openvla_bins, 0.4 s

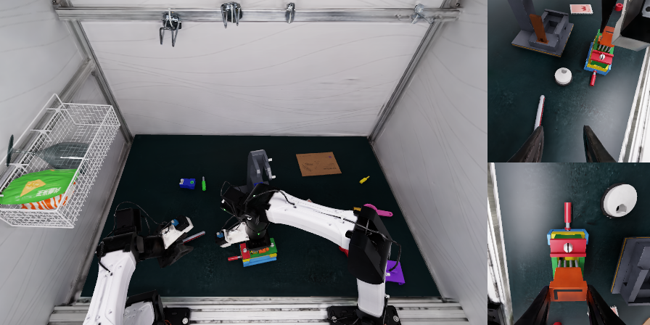R 32 246 791, -2 64 77, -20 -76 62, 38. L -175 243 776, 66 13 74, 49 68 -55, 46. Camera 877, 1 -64 -77

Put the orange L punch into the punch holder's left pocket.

128 130 131 128 128 128 95 128 128 128 128 128 128 126
